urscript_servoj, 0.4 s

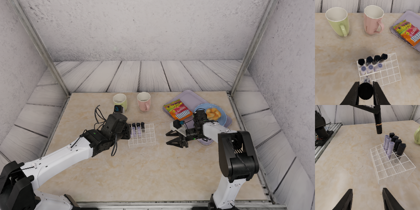R joints 7 103 59 -32 -68 -70, 313 -113 121, -1 94 -35, 100 -2 -7, 45. L joints -40 82 60 -22 -20 -27, 343 98 185, 75 -16 -64, -12 -99 11, 19. Camera -129 -57 884, 66 0 -75, 0 -100 0
servoj([0.1160, 1.7921, 1.0356, -0.5544, -1.1916, -1.2177]) # right
rq_move(132) # right
servoj([-0.6926, 1.4225, 1.0426, -0.3858, -0.3545, -0.4771]) # left
rq_move(203) # left

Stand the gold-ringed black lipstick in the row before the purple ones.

servoj([0.1160, 1.7921, 1.0344, -0.5544, -1.1921, -1.2177]) # right
rq_move(130) # right
servoj([-0.6793, 1.4964, 1.0431, -0.3816, -0.3542, -0.4771]) # left
rq_move(239) # left
